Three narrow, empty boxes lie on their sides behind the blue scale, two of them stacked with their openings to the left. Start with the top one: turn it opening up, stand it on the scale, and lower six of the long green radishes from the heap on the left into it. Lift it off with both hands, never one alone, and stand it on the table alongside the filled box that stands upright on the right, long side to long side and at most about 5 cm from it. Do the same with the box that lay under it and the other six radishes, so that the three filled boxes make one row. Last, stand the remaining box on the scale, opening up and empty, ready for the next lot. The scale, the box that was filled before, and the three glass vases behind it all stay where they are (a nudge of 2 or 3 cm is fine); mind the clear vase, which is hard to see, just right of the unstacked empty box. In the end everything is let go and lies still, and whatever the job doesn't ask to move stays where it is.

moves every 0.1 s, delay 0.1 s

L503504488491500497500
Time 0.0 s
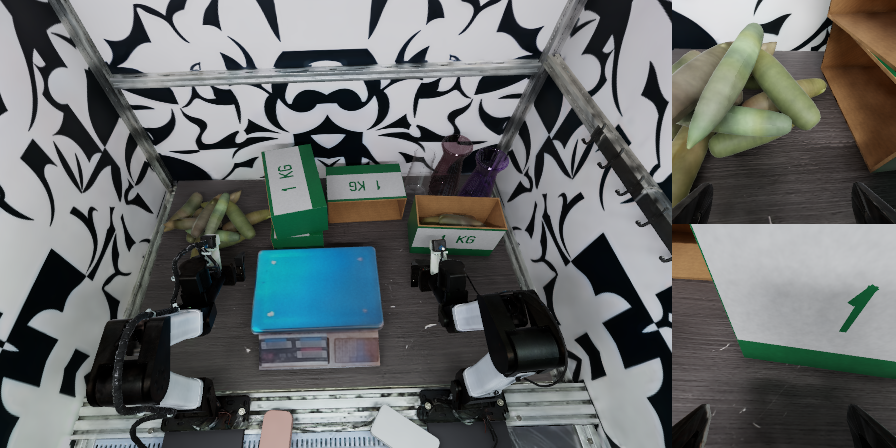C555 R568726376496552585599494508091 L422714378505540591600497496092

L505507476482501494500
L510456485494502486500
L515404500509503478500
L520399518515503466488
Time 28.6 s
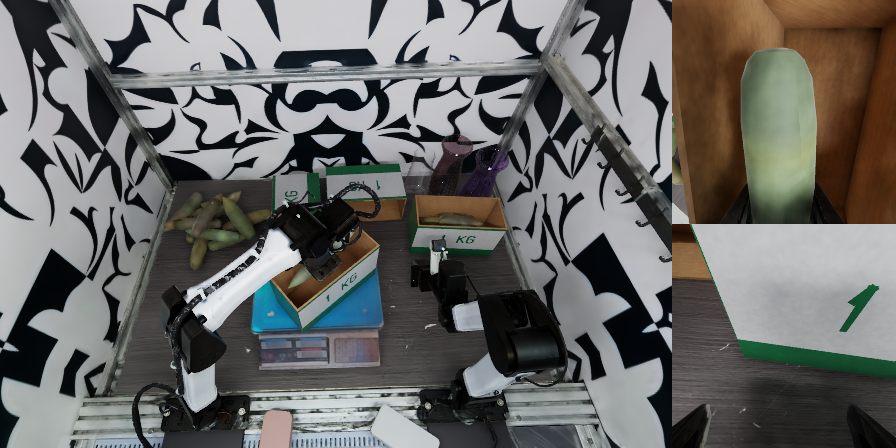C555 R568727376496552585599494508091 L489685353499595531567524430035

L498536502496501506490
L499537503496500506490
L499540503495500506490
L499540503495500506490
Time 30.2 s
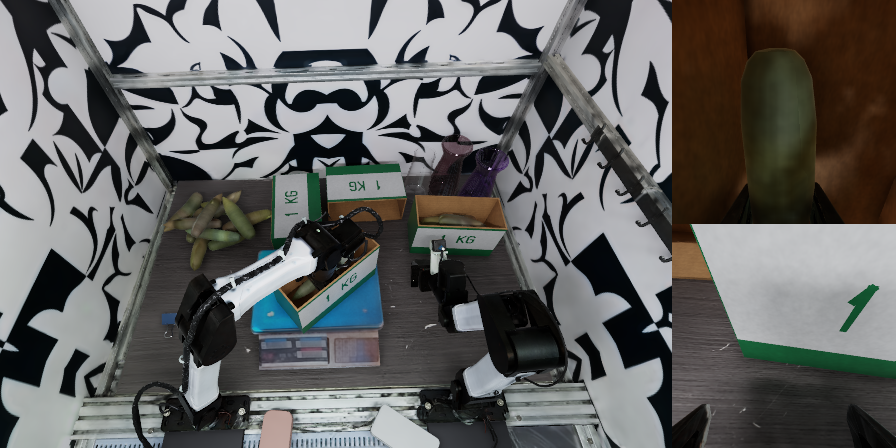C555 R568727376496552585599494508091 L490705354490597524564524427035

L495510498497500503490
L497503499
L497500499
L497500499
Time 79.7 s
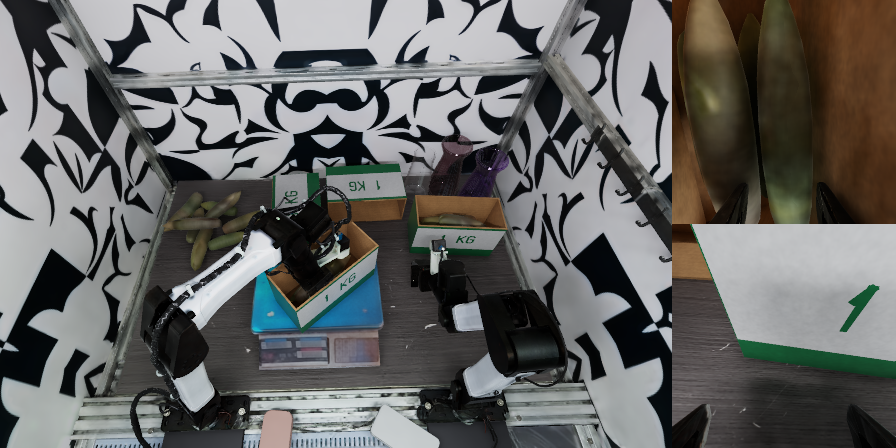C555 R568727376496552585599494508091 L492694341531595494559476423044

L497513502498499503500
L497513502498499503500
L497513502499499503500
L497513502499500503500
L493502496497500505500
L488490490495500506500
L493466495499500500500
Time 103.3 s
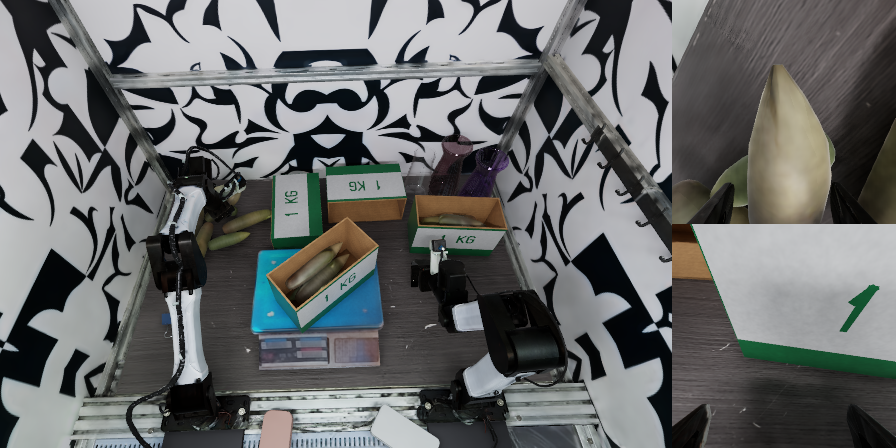C555 R568727376496552585599494508091 L407727429500591543562533429063

L499496499
L499498498
L500499498
L500499498
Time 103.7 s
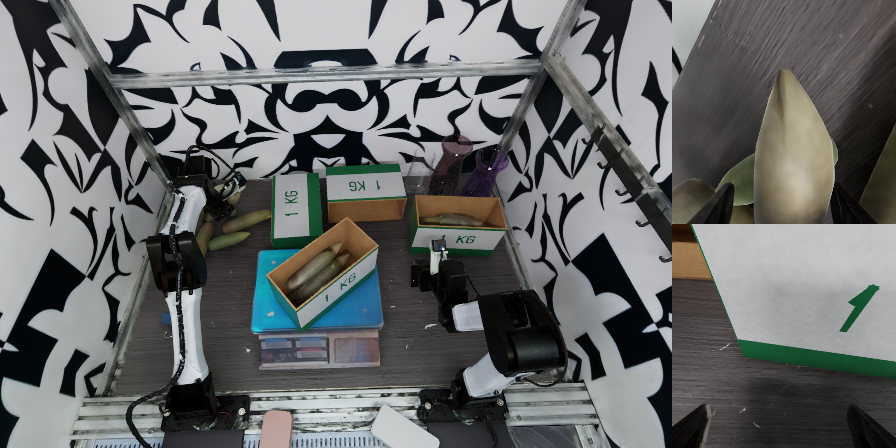C555 R568727376496552585599494508091 L407727430499590543562534430063

L500499498
hold
hold
hold
hold
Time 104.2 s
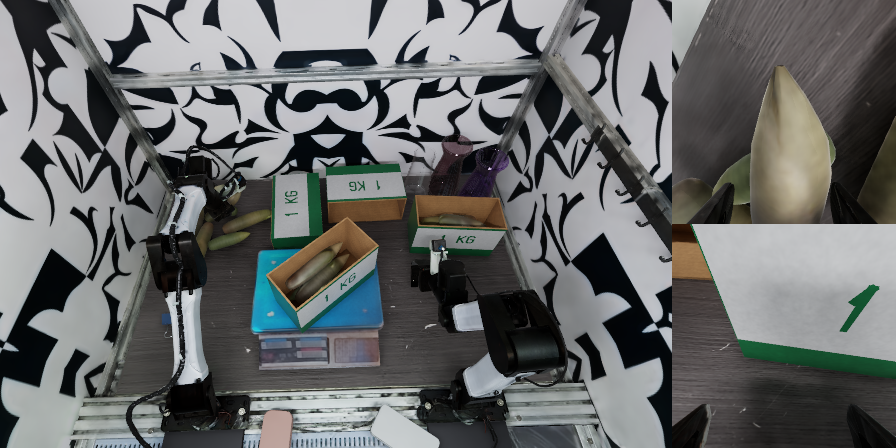C555 R568727376496552585599494508091 L407727429500591542562533429063

hold
L500503502501500499489
L500507503501500499489
L500507503501500500460
L500506503501500500460
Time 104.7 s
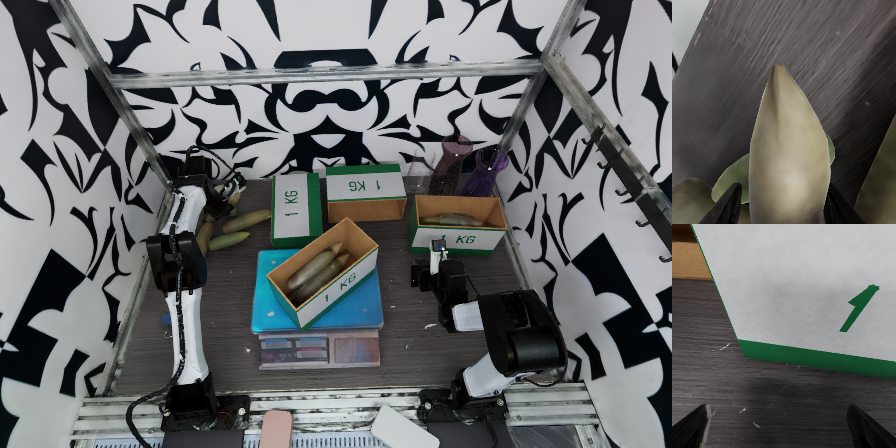C555 R568727376496552585599494508091 L407727429500591542562533429053

L500507503501500500463
L500506503501500500464
L499507503501500500464
L499507503501500500464
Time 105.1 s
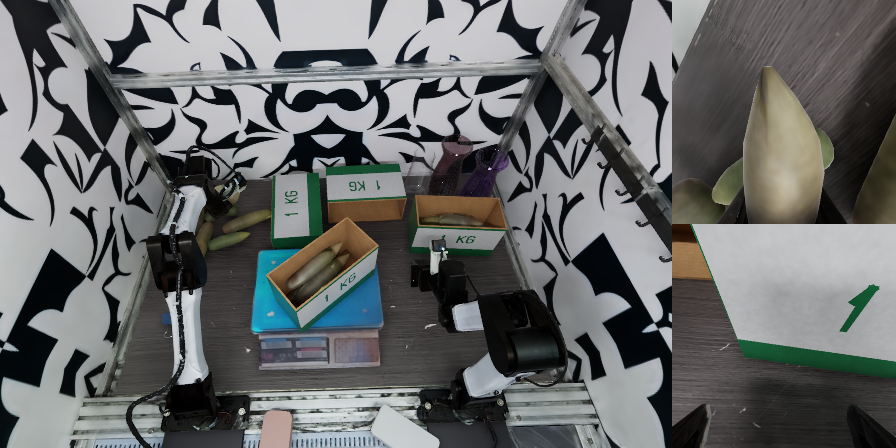C555 R568727376496552585599494508091 L407727429500591542562533429037

L499507503
L500506503
L499506503
L499506503
L500497497499500499490
L501487490498500499490
L505458493503499497490
L507429496508498496490
L523414479507497492490
L539403465507498489490
L555407450506499487490
L564421441503500485490
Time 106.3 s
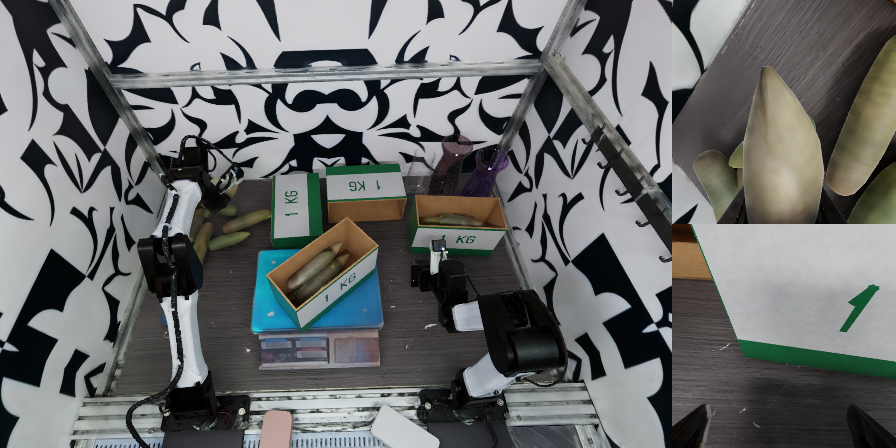C555 R568727376496552585599494508091 L412709423502589546566533433037

L565438439499501484490
L561447439497500484490
L558449439496500484490
L557448437496500484490
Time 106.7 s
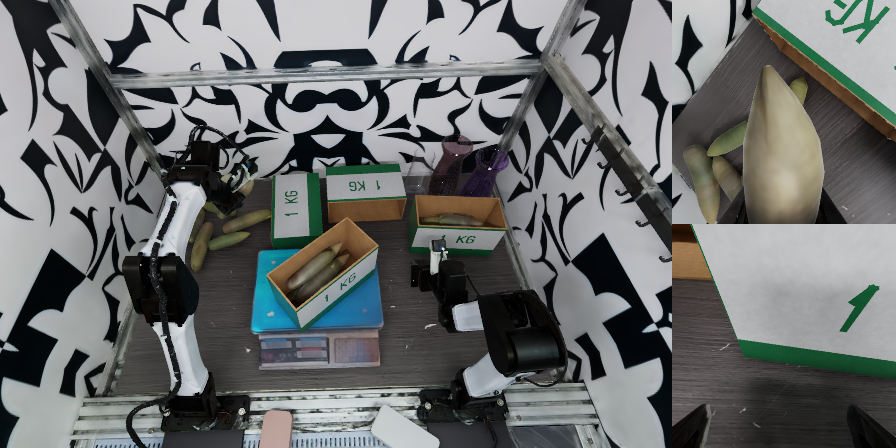C555 R568727376496552585599494508091 L432690406513587547569526432037

L557444436496501484490
L557444435495502484490
L555446436494502484490
L554446437494502485490
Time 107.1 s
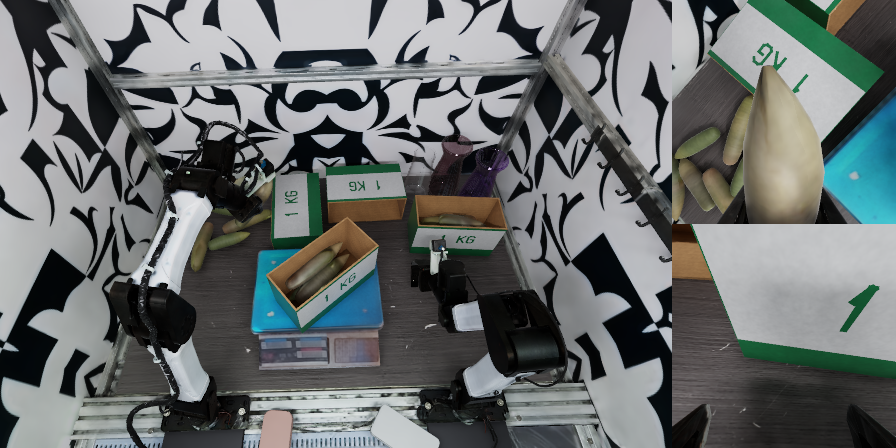C555 R568727376496552585599494508091 L451675389525586544570516430037

L552444442496500487490
L550443444498498488490
L553462439496498493490
L554481435493498498490
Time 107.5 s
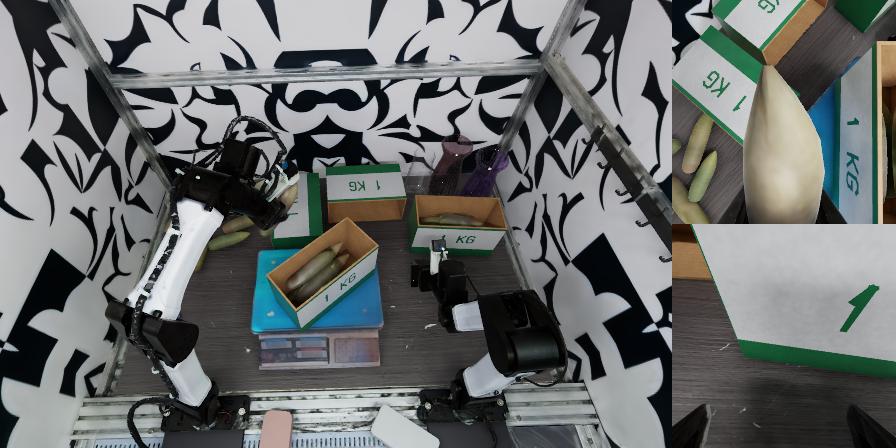C555 R568727376496552585599494508091 L470661374536584541568506427037

L550499438491500503490
L544507446492501505490
L528505464495499504490
L518504478497498504490
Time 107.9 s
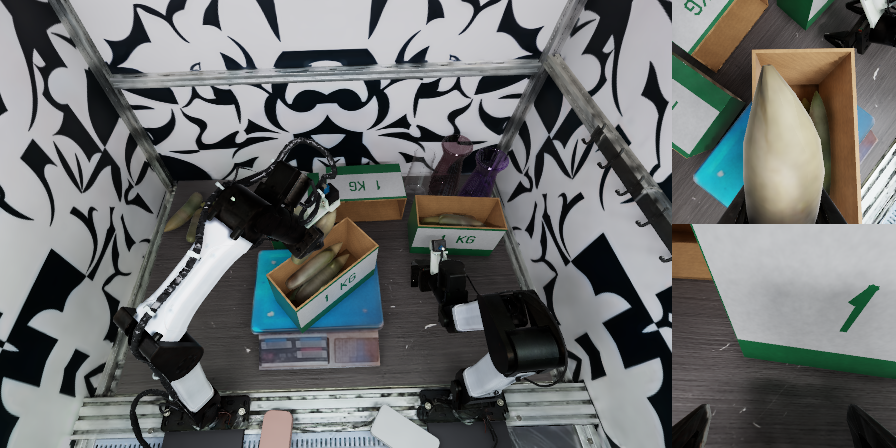C555 R568727376496552585599494508091 L491661353538587531563501422037

L506502492498497503490
L500501500499497502490
L497498502
L497496501
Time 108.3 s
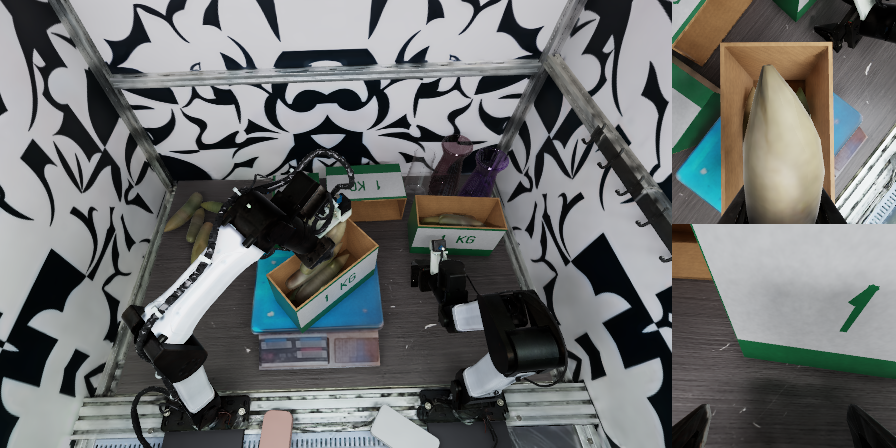C555 R568727376496552585599494508091 L494663350535589529564500423037

L497495501
L497495501
L498496501
L499498500
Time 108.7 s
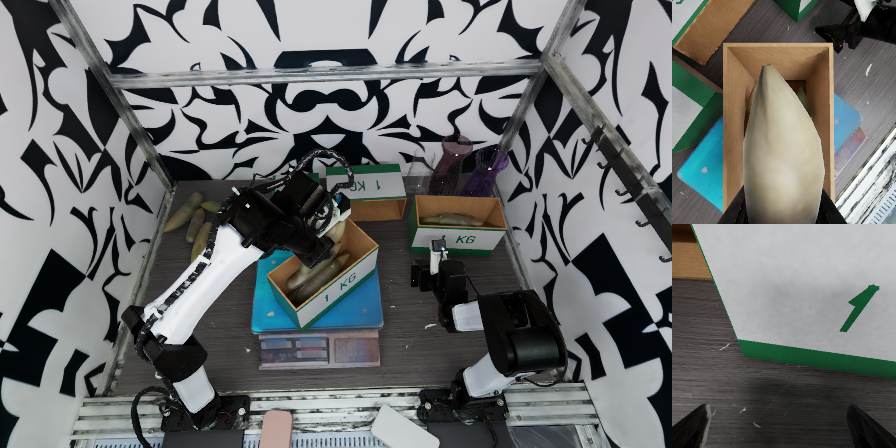C555 R568727376496552585599494508091 L494662350535589530564500423037

hold
hold
hold
hold
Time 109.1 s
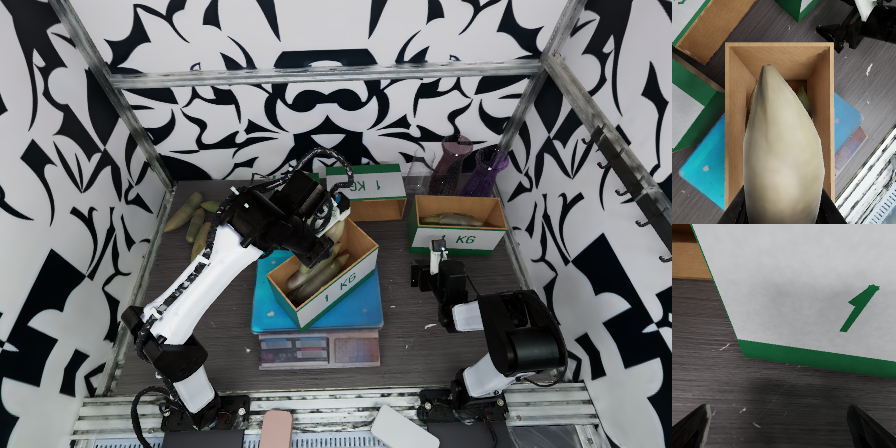C555 R568727376496552585599494508091 L493661350535589530564501423037

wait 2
L499510501498500503490
L497521501495500507490
L497536501492500511490
L496548500489500514490
L496554500488500515490
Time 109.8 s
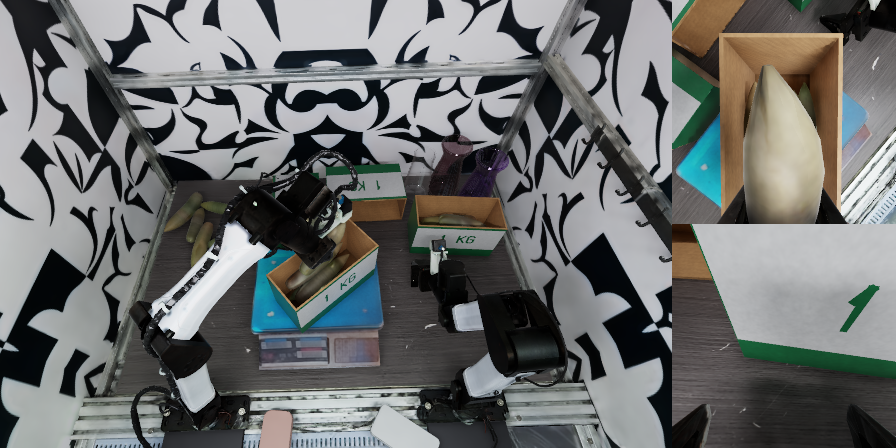C555 R568727376496552585599494508091 L494665351532591528565501424037

L496556500487500515490
L496552498489500514490
L495548495490501512490
L494538493492501510490
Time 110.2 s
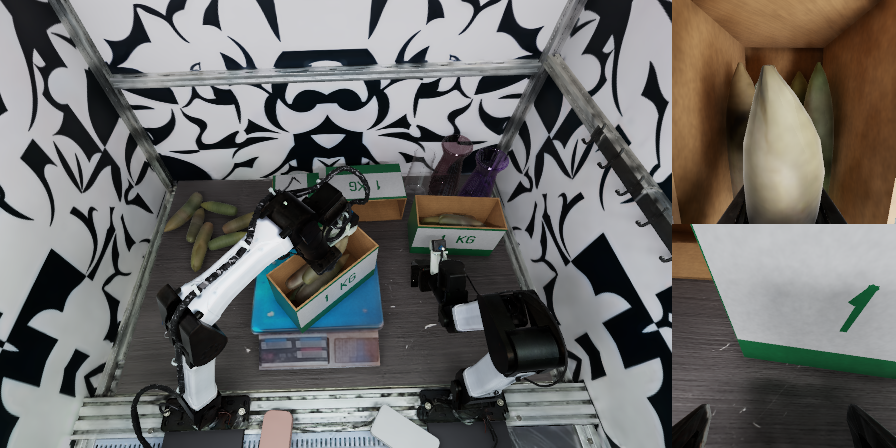C555 R568727376496552585599494508091 L494682352517597516565501424037

L495530495493500508490
L497519496496500505490
L497514496497500504490
L496513496497500504490
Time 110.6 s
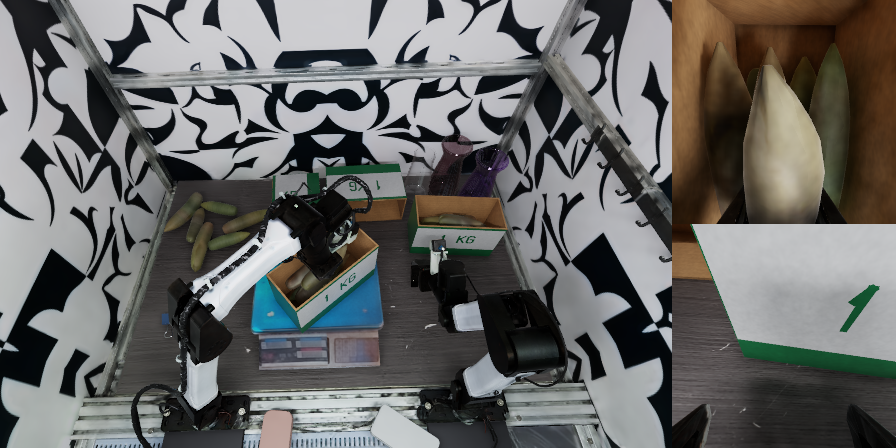C555 R568727376496552585599494508091 L493688351512599511565501424037

L496513496497501504490
L496513496497501504490
L496513496497501504490
L496513496497501504490
L496513496497501503490
L496512496497500503490
L496512496496500503490
L496512496496500504490
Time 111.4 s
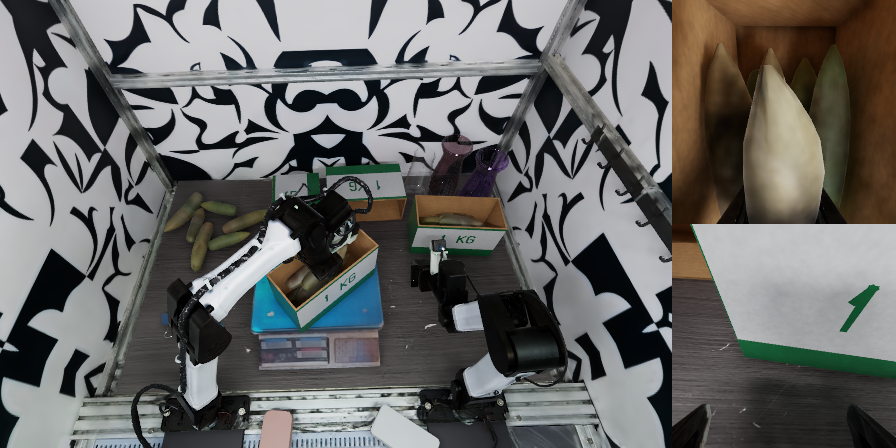C555 R568727376496552585599494508091 L493688351512598512565501424037

L496512496496500503490
L496512496496500503514
L496512496496500503511
L496512496496500504510
L495512498497500504500
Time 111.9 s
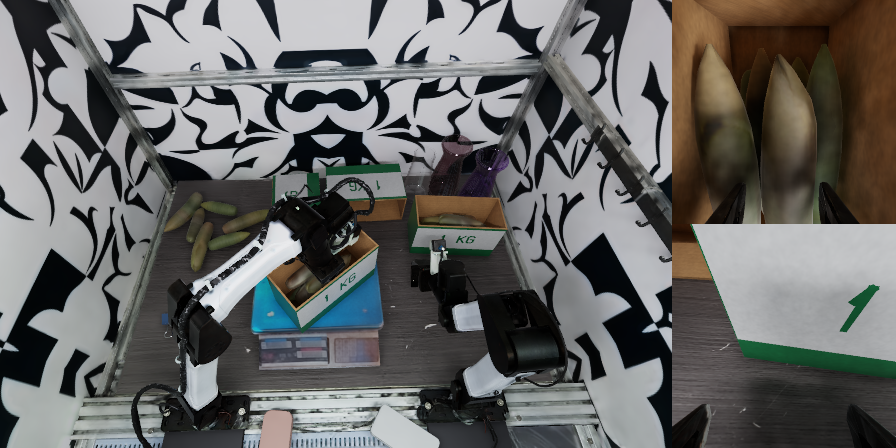C555 R568727376496552585599494508091 L494688350513599511564501423048

L494512498497500504500
L494512498497500504500
R501509481488500499500 L495512498497500504500
R502518462476499497500 L494512498497500504500
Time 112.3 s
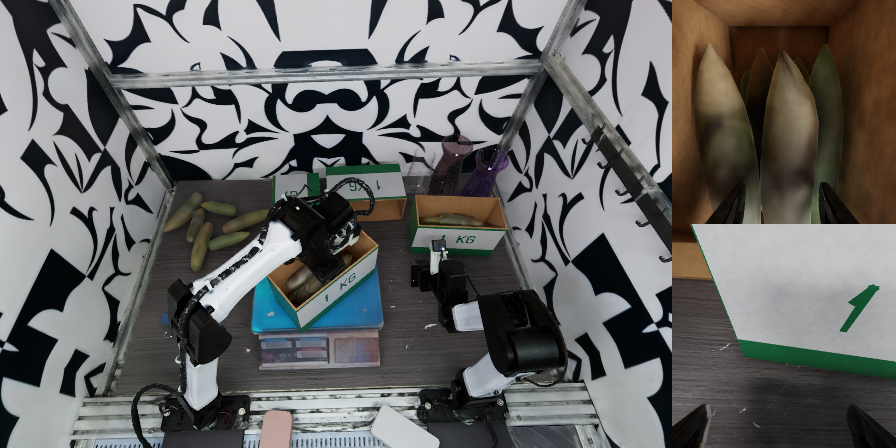C555 R568727376496553585599494508091 L494688350513599511564501423048

R496487458476495497493 L488504492497500503500
R490457462479491496493 L481496486497500502500
R473435473478482496466 L481471486503500495500
R460433478473476494470 L481447486509500488500
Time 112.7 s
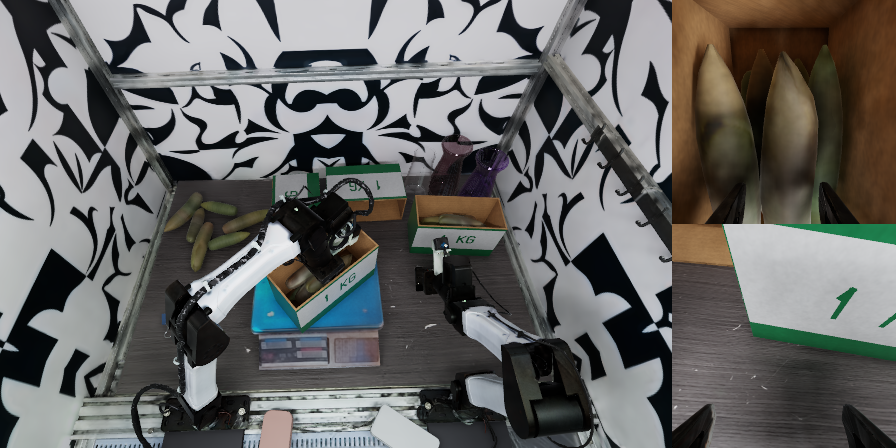C555 R566715369495562579599492513078 L494688350514598512564501423048

R451447475463471493463 L494413499522497474500
R450459469458469491479 L508390512534496462500
R451459475459472491483 L511417496534496461493
R452453483464475492494 L510452477530498463493
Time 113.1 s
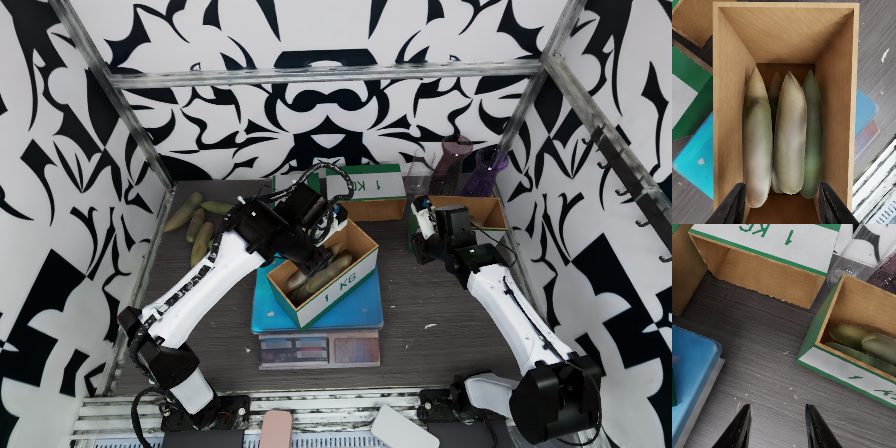C555 R550685372479575563591491541034 L491666349534588534566503425046

R441455495474481495500 L507490462522500472491
R431461502483485497500 L511497461519502474495
R429488492486488498500 L512491477516501478500
R435506485487492497500 L510488486513501482500
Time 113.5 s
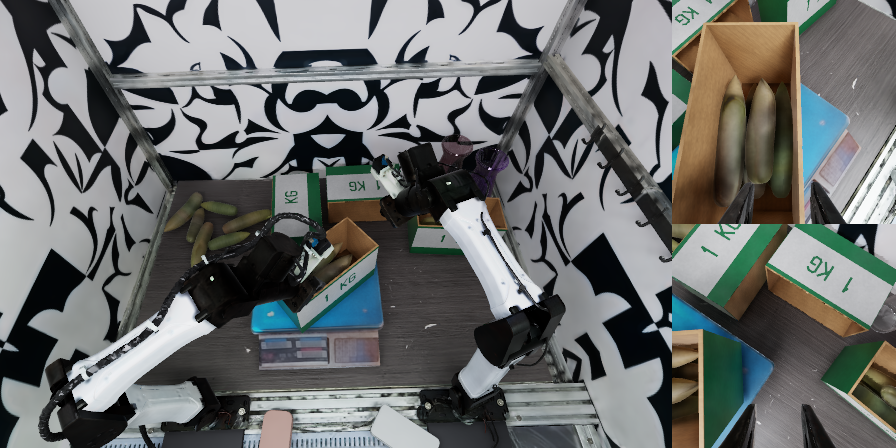C555 R527665379469583546579495561029 L490668334552572546565502424037

R458518482488497496500 L509481498510499486500
R474514487491500497500 L507481502507499489500
R491509492494502497500 L505481504506499492500
R501505495496503498500 L504483503505499493500
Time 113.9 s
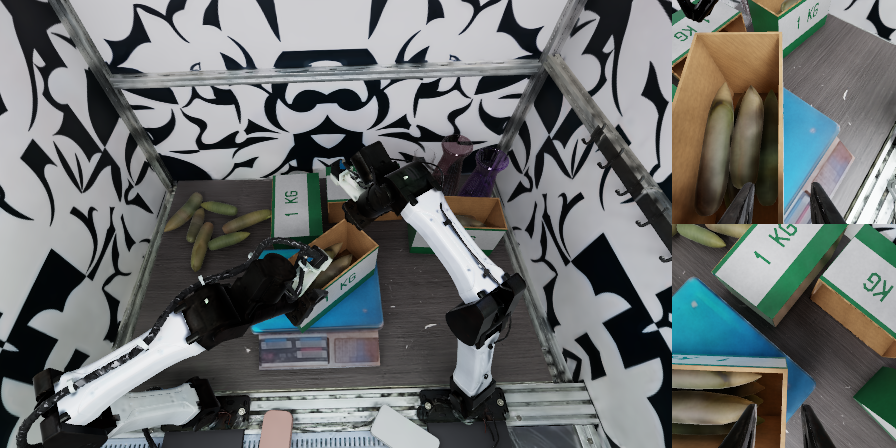C555 R510667375467587537573499569029 L492668331558564550564502424037

R504504496497503498500 L502485502504500494500
R504505497497502498500 L502486501504500494500
R504504496497502498500 L502488501503500495500
R504504496497501498500 L501492500502500497500
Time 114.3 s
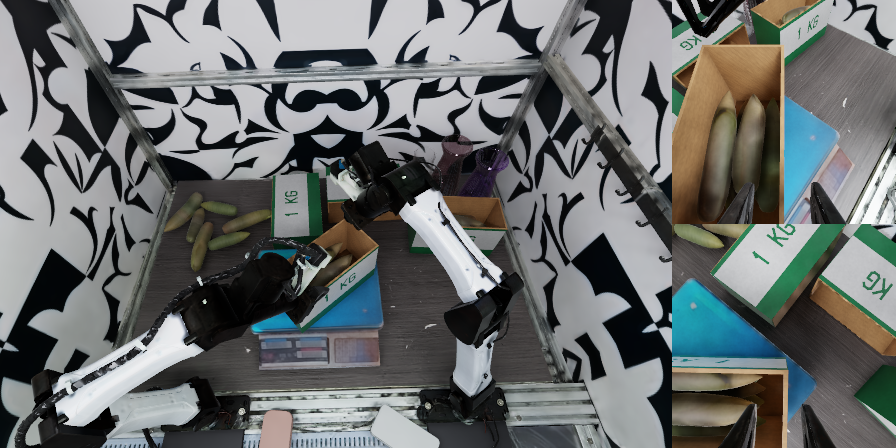C555 R510667375467587537574499567029 L492666332560561552565501424037

R503504497497501498500 L501496500
R502503498
R501502499
hold
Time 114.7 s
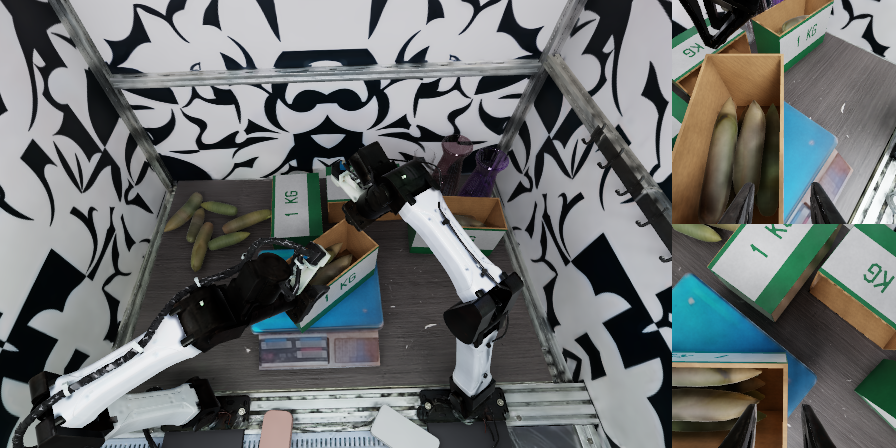C555 R511668374469588535575499567029 L492665332561559553565501424037

hold
hold
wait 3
R496508508502500501500 L502504502501500498500
R494517515504500502500 L505509504502500496500
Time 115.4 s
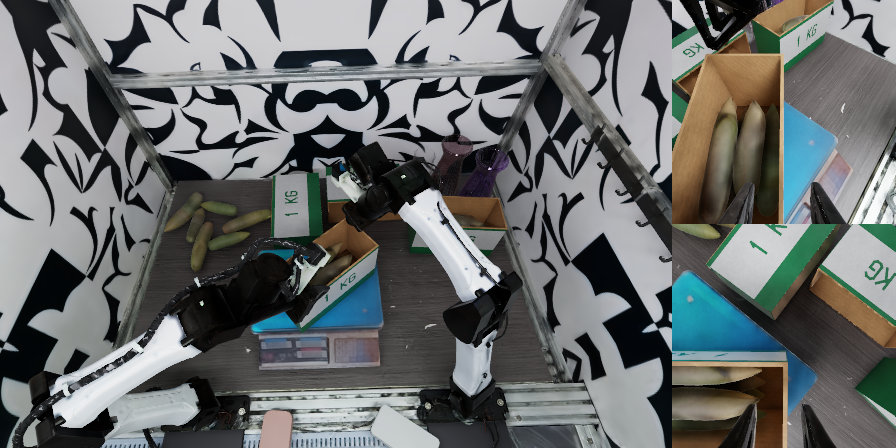C555 R511668374470589535575499567029 L493665332561559553565501424037

R496532512502500501500 L504522503502500497500
R499540505500500500500 L501531502500500499500
R502530499501500500500 L499530500
R504515497502500502500 L499523500500500500500
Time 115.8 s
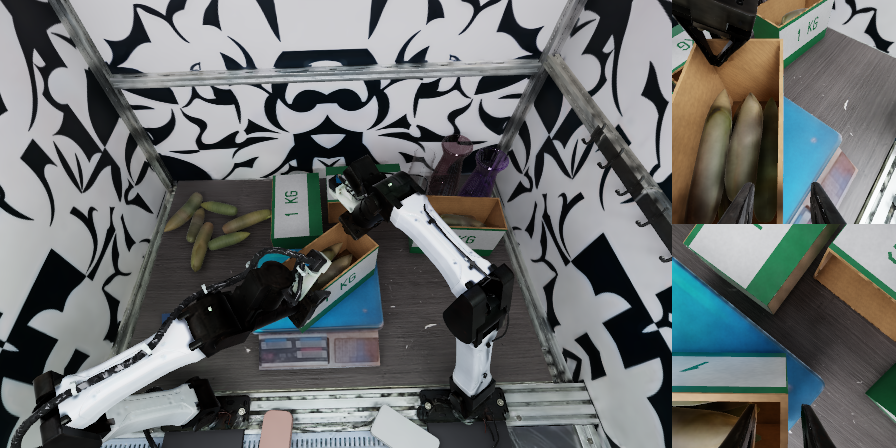C555 R510683375473592530575500567029 L493673332561559553565501424037

R502497499505500503500 L500512501
R502488500506500504500 L501503502
R502487500505500503471 L501500502501500499464
R503489498504500503471 L500501501500500499464
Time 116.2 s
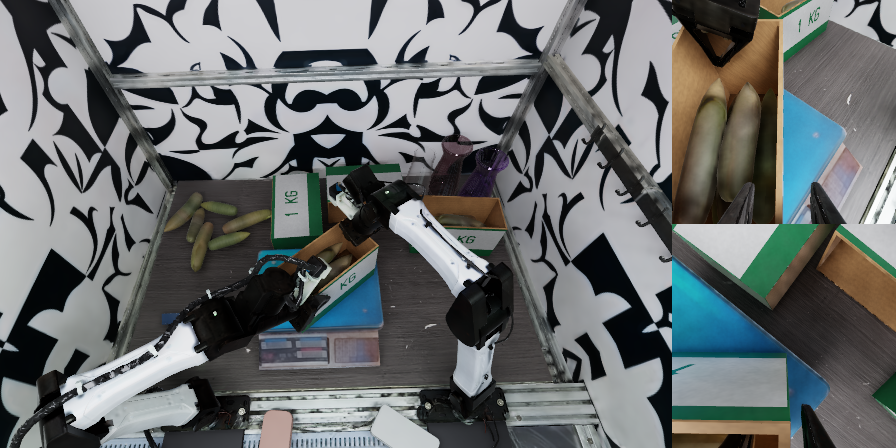C555 R510687375473592530575500567020 L493677332561559553565501424026

R503491498503500502489 L499502501500500500485
R502491496503499502500 L500502500
R501491497502499502500 L500502500
R501492497 L500502500
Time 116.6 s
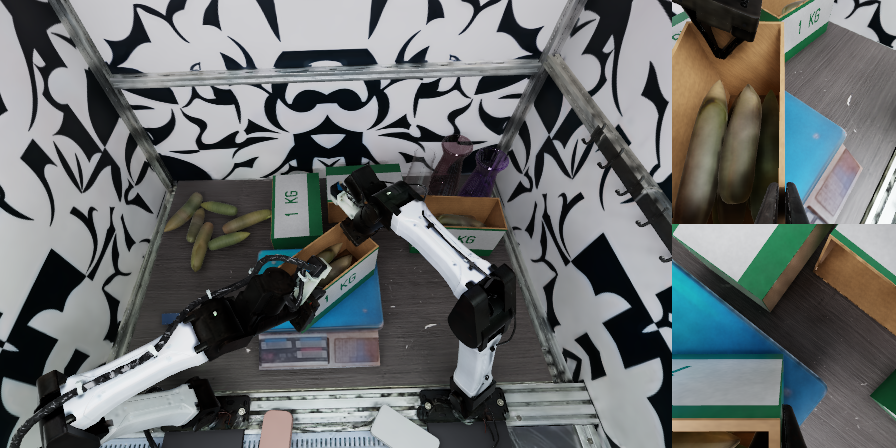C555 R511687375473591531575500566004 L493676332561559553565501424004

R500492498 L500502500
R499492498 L500502500
R499493499 L500502500
R499493499 L500502500
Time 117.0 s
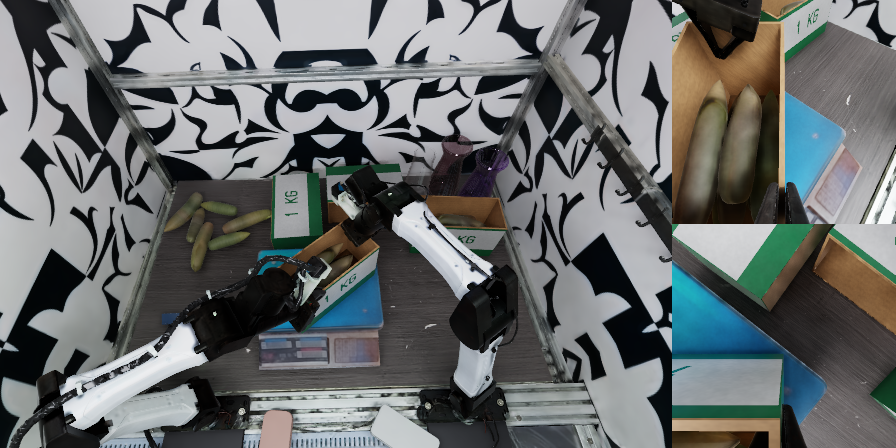C555 R511686375473591532576500565004 L493676332561558553564502424004

R499493499 L500502500
R499493499 L500502500
R499494499 L500502500
R499494499 L500502501
R499494499 L500502500
R498495499 L500502500
R497495499 L499502500
R497495500 L499502500
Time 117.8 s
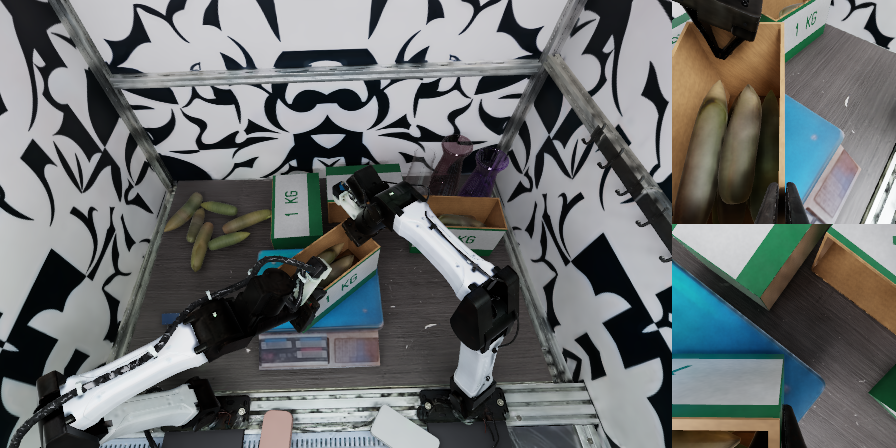C555 R512686375473591532576499565004 L493676332562558553564501423004

R496495500 L498502500
R496496500 L498502500
R496496500 L498502500
R497496500 L498502500
R497496500 L498502500
R497496501 L498502500
R498496501 L498502500
R498496501 L498502500
R498496501 L498502500
R498496500 L499502500
R498496501 L499502500
R502492496499500499497 L498495497499501502497
R505487492496500498497 L498488495498503503497
R513474497499503499497 L510473495500508501497
R519467503502506501497 L521463496502512499497
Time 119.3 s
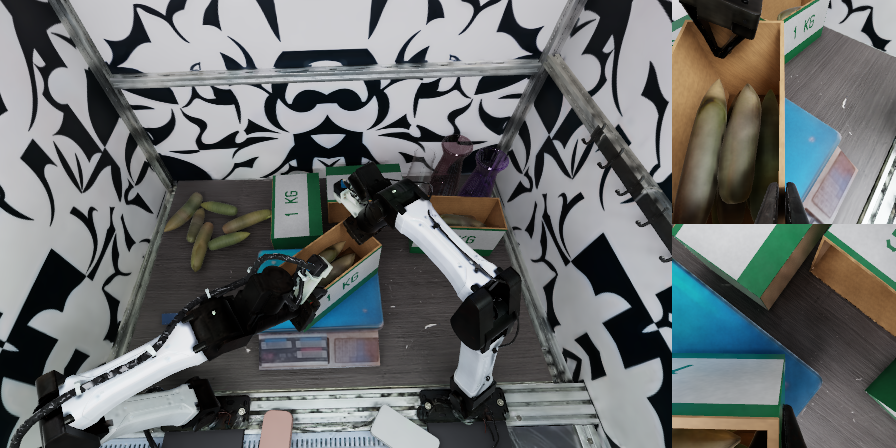C555 R513682374473591532576499565004 L494673332563557552563501423004

R544481500500511501497 L536475499501518500497
R566493495499517500497 L548486500501523500497
R580502489498520500497 L557494500500527500497
R583506487497521500497 L559500500500528500497
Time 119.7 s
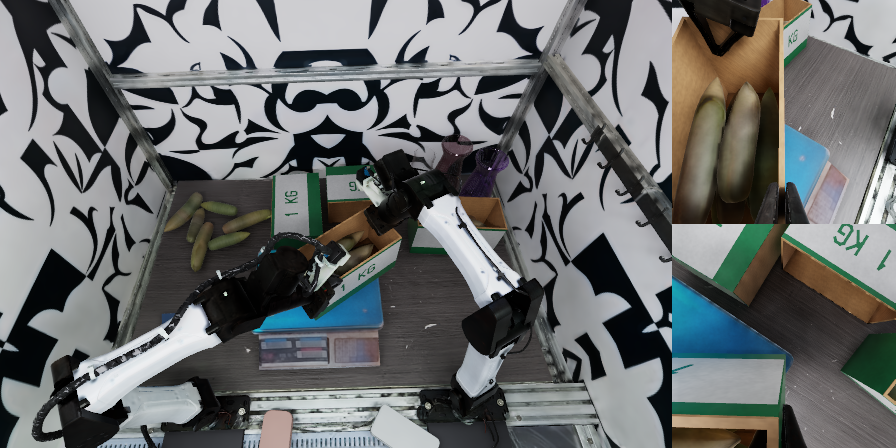C555 R524675375475590536581498559004 L502666334567558547556502417004

R579507488498520500497 L556503503500528501497
R576508490498520501497 L552506504499527502497
R574511490497520502497 L550509504498527504497
R571511490497519502497 L548512504497526505497
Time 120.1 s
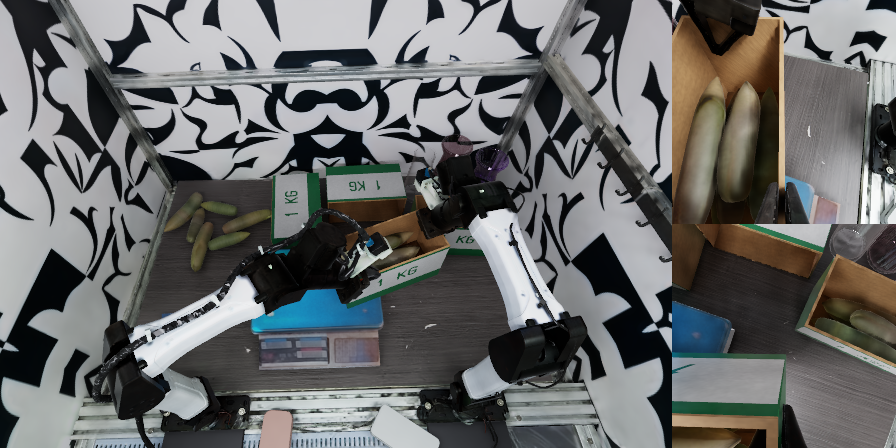C555 R555673372486590541593497537004 L522666337577556529534501406004

R570511492498519503497 L546514505496525507497
R569511494499519503497 L545516506496525507497
R567513500501518503497 L548515512498522505497
R565515505503517502497 L550514518500519502497
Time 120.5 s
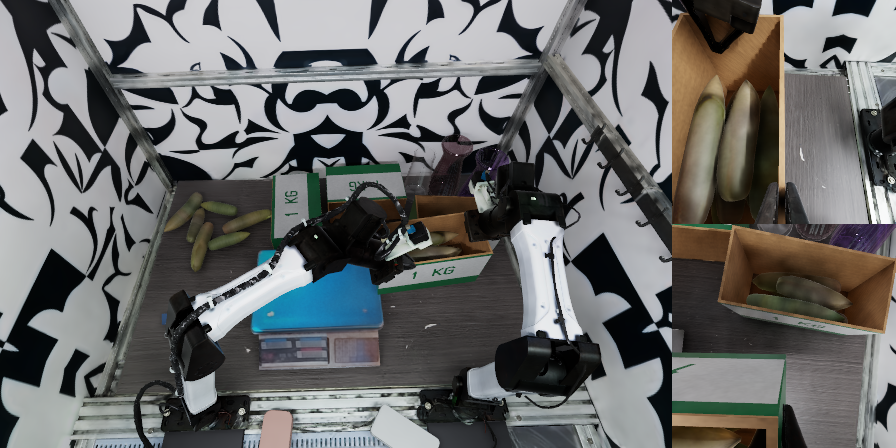C555 R581672368497590544599496514004 L542665342582557510511502401004

R553528513503512502497 L544523521500513500497
R542539520503508503497 L539531524501508499497
R527551525501503504497 L527542522499503500497
R521558529500500505497 L522548521
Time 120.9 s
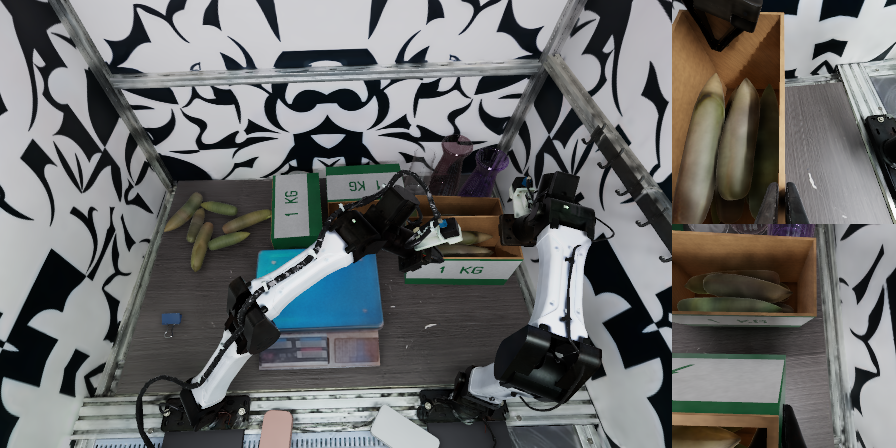C555 R603675367508588547600493496004 L560670348583556497494504400004

R517564530499499507497 L520550523
R518568529498500507497 L522551524500499500497
R514564525498501507497 L519548522
R508559520498501507497 L514543518
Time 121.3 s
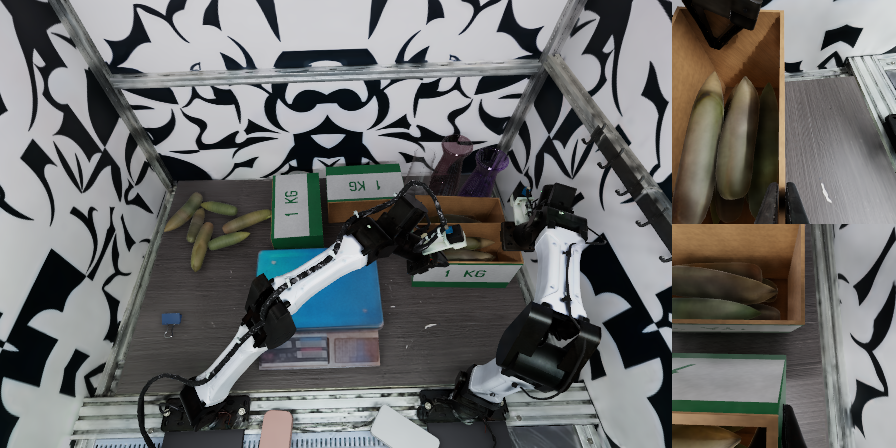C555 R611691372509589546600493496004 L568686353583556495493502400004

R501553514499502508497 L505537513
R497550510498502508497 L501535509501500501497
R494548506497502509496 L498533507500500502497
R491545502496502510496 L494530505499500503497
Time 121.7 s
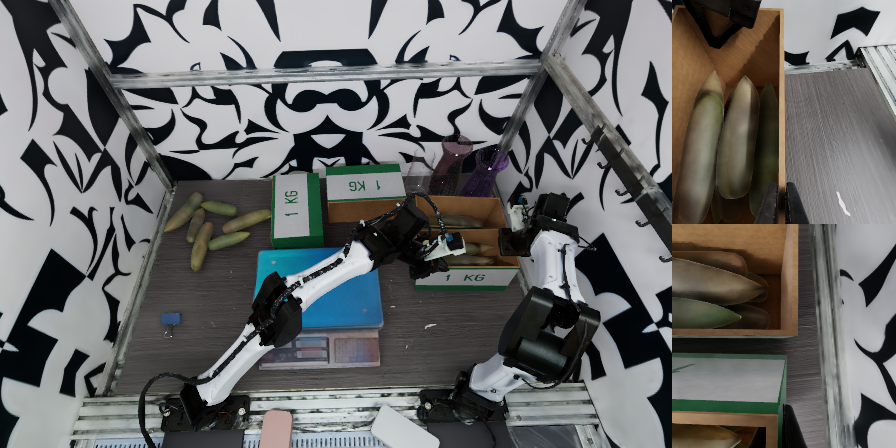C555 R614700374509589546600492496004 L570696356583556495493502400004

R491538502496502509496 L494523504499500503497
R490533502496502509496 L494518504
R490530501496502510496 L493515504499500503497
R490530501496502510496 L493515504499500503497
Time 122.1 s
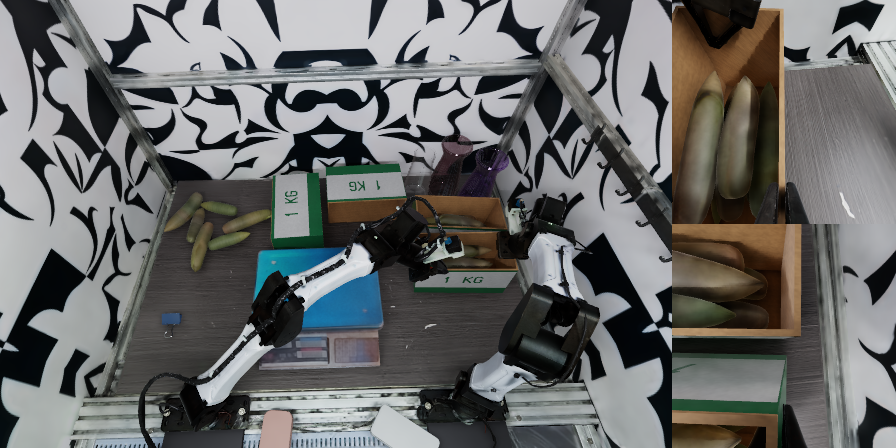C555 R614704374509589545600492496004 L571699356583556495493502400004

R490530501496502509496 L493515504499500503497
R490530501496502509496 L493515504499500503497
R490530501496502509496 L493515504499500503497
R490528500495502509496 L493515503499500503497
R492522497495503507496 L493514501499501503497
R494514494495503504497 L494512499499502503497
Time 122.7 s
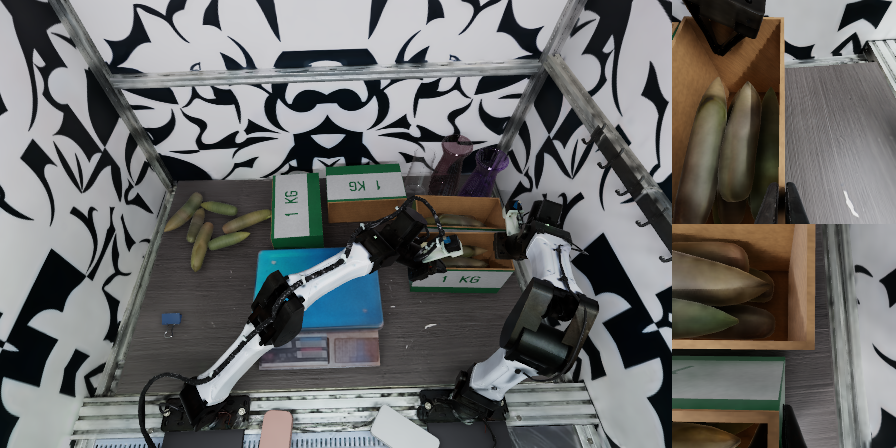C555 R613708376505589546600496497004 L570700357582556497495502400004

R496509492495503503497 L495511498499502502497
R496508492495503502497 L495511498499502502497
R496508492495503502497 L495511498499502502497
R497508492495503502497 L496511498499503502497
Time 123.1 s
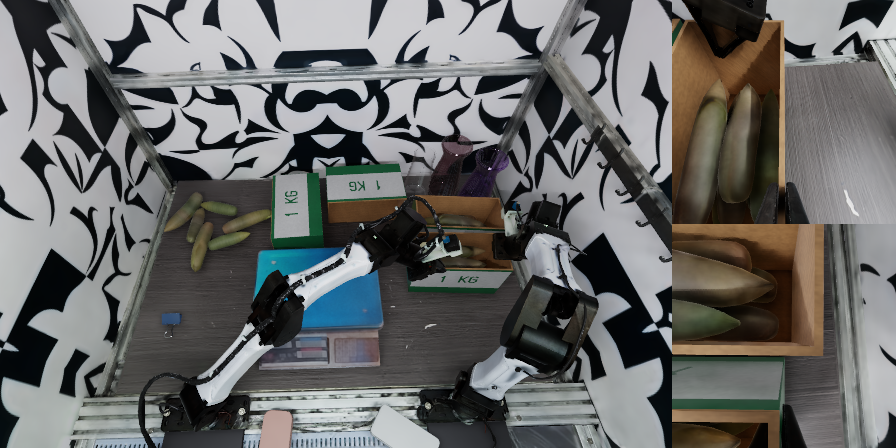C555 R613709377503589546600498497004 L570700357582557497495502400004

R498507492495503502497 L496511498499503502497
R498507492495502502497 L496510498499502502497
R498506492496502502497 L497510498500502502497
R499505493496502501497 L497510498
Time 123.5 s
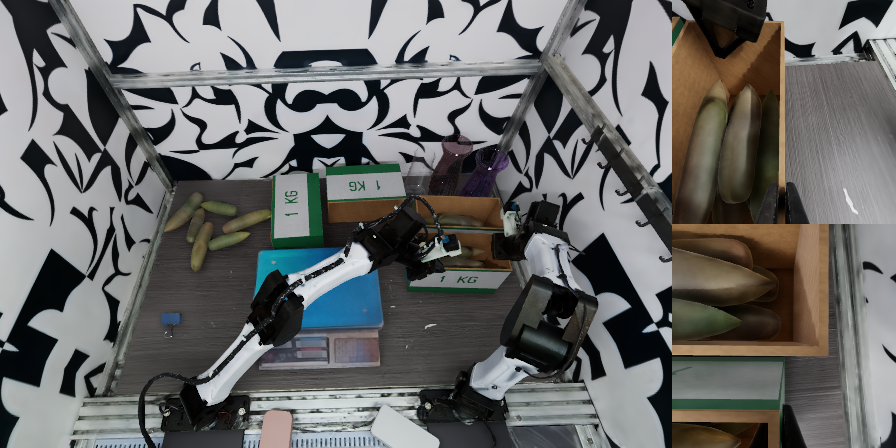C555 R612710377503589546600499496004 L569701357582557497495501400004

R499504493496502501497 L498510498
R499504493496502501497 L498510498
R500503494497502501497 L498510498
R500502495 L499510498
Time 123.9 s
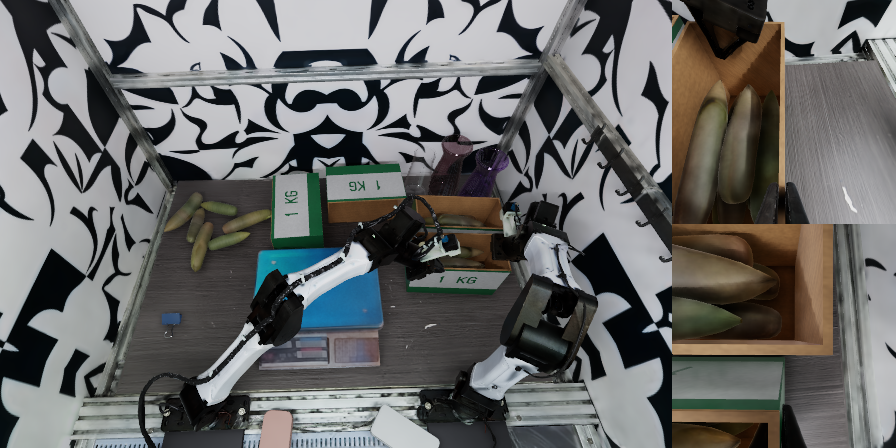C555 R612710376502589545600499496004 L569701357582557496495501400004

R500502495498501500533 L499510498501502502533
R500502495498501500533 L499510498501502502533
R503501498499500498523 L499509498501502501523
R513497504502499493500 L502504497
